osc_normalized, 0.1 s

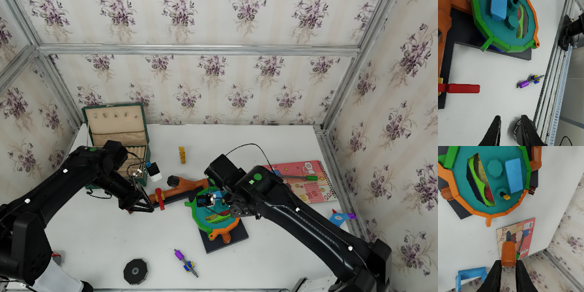R 253 -135 212, 48 -7 -87, 87 11 47, 15. L 252 137 152, -16 -64 -75, -79 -37 48, 21. Camera -113 -62 867, 65 -1 -76, 0 -100 2

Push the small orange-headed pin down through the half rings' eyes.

[-0.064, 0.039, -0.010, -0.068, 0.028, 0.083, 1.00, 0.000, 0.000, 0.000, 0.000, 0.000, 0.000, 0.52]
